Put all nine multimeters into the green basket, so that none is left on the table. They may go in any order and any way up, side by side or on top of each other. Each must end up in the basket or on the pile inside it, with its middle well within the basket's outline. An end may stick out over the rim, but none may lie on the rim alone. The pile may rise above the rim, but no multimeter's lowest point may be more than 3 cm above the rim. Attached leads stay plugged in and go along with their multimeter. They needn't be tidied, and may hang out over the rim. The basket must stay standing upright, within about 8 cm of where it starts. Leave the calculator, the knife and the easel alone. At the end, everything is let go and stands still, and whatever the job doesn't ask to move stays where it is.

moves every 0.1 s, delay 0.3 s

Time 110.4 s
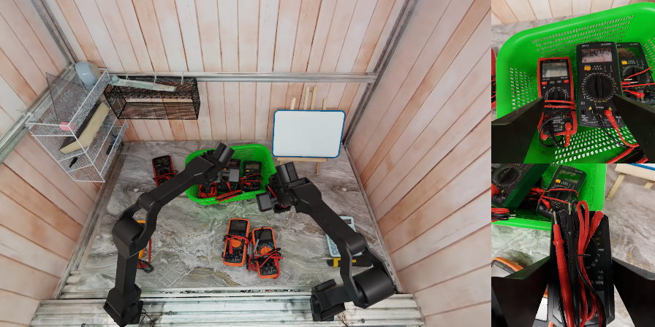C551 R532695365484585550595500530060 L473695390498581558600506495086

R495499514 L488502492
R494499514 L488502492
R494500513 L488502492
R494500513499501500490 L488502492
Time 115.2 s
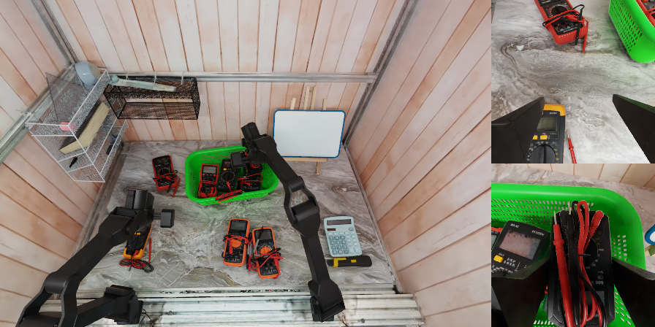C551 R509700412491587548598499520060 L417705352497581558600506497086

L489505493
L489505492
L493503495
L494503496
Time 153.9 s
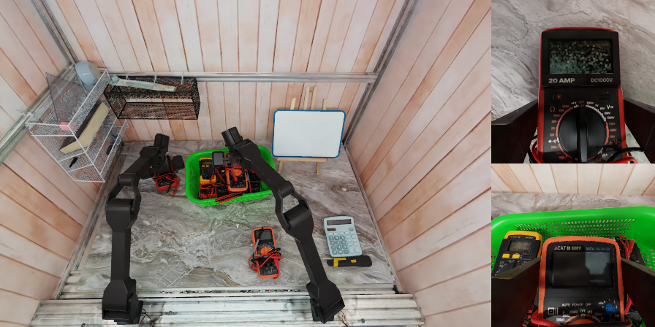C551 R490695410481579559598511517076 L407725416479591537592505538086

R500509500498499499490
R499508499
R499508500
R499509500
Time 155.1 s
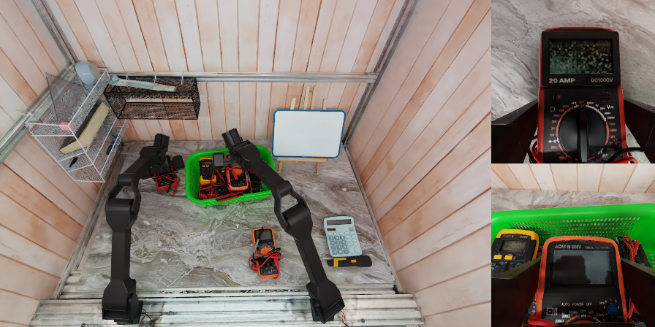C551 R490698411482579558598510517076 L407725416480591537592505538086

R499504499
R499506498
R499506498
R499506498
R499505498
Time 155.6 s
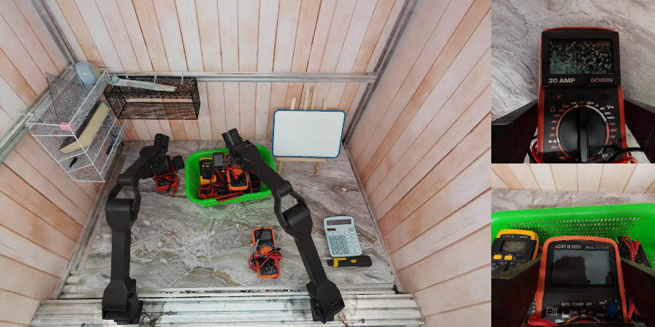C551 R490698411482579558598510517076 L407725416480591537592505538086

R499506498
R499506498
R499505498498500499514 L500500500501500500460
R499505498498500499510 L501500500500500500460
R499504499498499499510 L501501500500500500460
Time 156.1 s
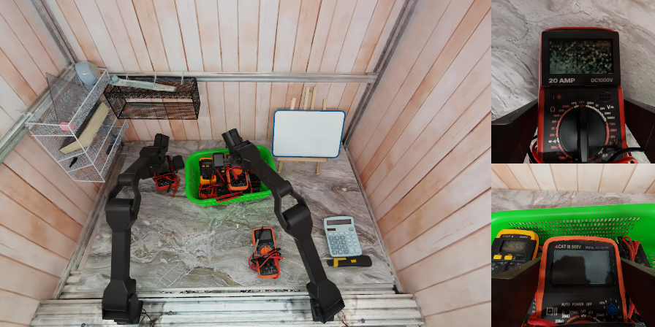C551 R490698411482579558598510517076 L407725416480591537592505538086

R499503499 L501500500500500500460
R500490500501500501500 L501501500500500500460
R500485499 L501500500
R500482499502501500500 L501495500
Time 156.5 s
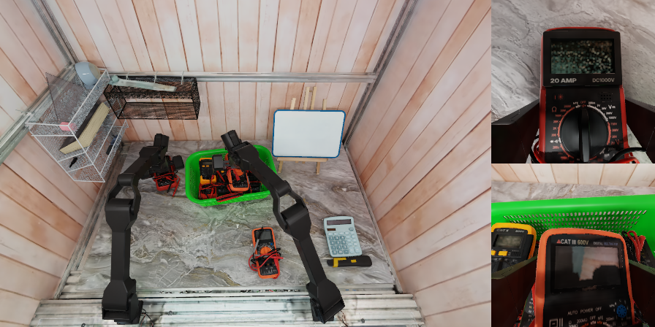C551 R489701410482582555598509518086 L407725416479590537592505539082

R500480499503501500500 L501489500
R501480499503500501500 L500486500
R502481500503500501500 L500484501
R502481499503501500500 L500484501
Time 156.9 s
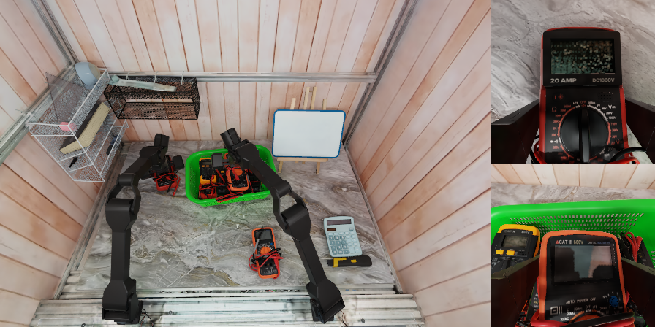C551 R489698410482581556598509518086 L407725416479591537592506539082

R501481499503501499500 L500484501
R500480498504500499500 L500484501
R502481499504500499500 L500484501
R503482499504501499500 L500484501502500500490
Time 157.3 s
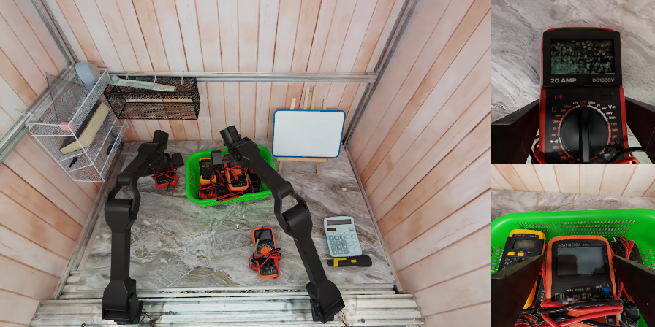C551 R489692409482580558598509518086 L407720416479591536592506538082

R502482499504501499500 L500484501
R502481499504500499500 L500485501502500501490
R501481498504500499500 L499484501
R503486499503500500500 L500487501502500501490
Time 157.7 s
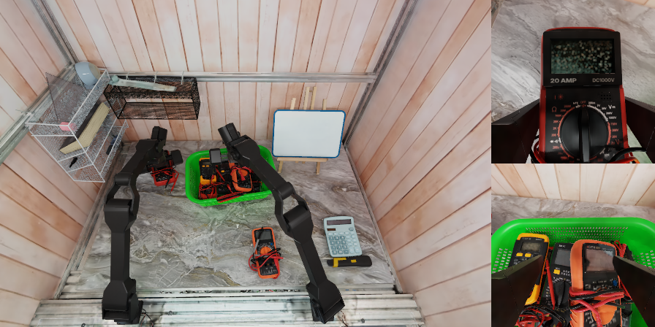C551 R488687408483577561598507519086 L407715416479591537592505538082

R502492501 L500490501
R502496502 L499493501
R502496501 L500494500
R502495501 L500492501
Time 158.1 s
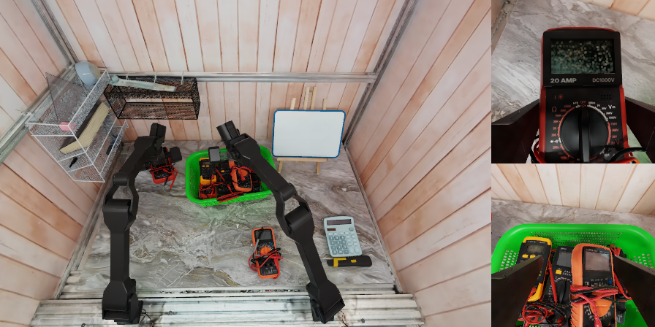C551 R488682407483575564598505520086 L407710416478590539592506539082

R502497501 L500493501
R502495501 L500494501
R501497500 L500496501
L500497500
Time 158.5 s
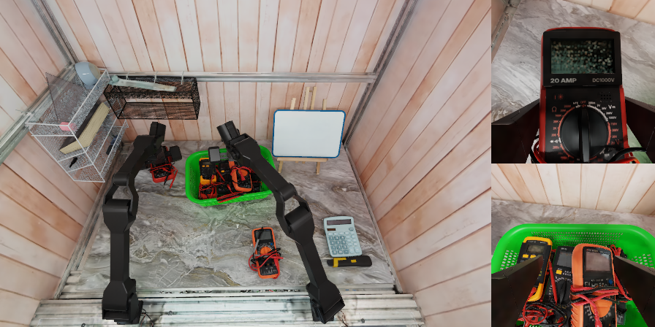C551 R488682407483575564598505520086 L407708416478590539592506539082

hold
hold
L500497501
hold
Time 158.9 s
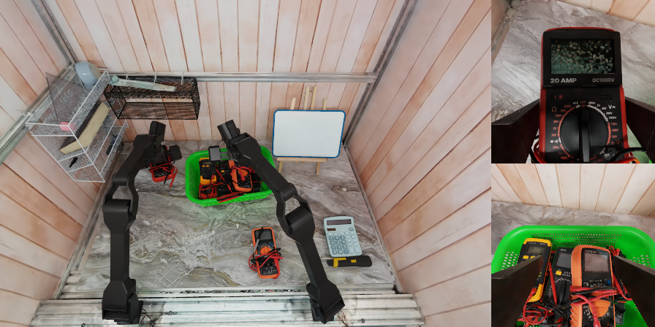C551 R489681407483575564598505520086 L407708416478590539592506539082

hold
hold
hold
hold
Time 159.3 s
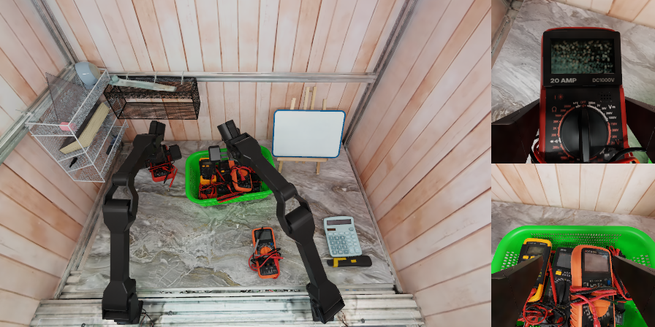C551 R489681407483575564598505520086 L407708416478589539592505539082

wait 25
R502503496499500499500 L503496499501501500490
R504504490 L506491498
R505507487498501499500 L508490497501502499490
R505507488 L509489498
R505506488498501499500 L509490498501502499490
R505506488498500499500 L509489498
R505506488498500500500 L509490497501502499490
